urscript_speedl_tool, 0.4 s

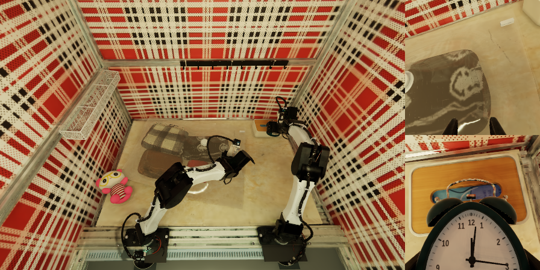R 457 771 683, 5 79 61, 99 2 -11, 85. L 145 768 499, 6 53 84, 96 20 -19, 31. Camera 892, 0 77 63, 100 0 0

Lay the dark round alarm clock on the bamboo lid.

speedl(in_tool([0.040, -0.019, 0.067, 0.03, 0.01, -0.02]), a=5) # right
rq_move(132) # right
speedl(in_tool([-0.012, 0.070, 0.030, 0.01, -0.01, 0.01]), a=5) # left
rq_move(172) # left
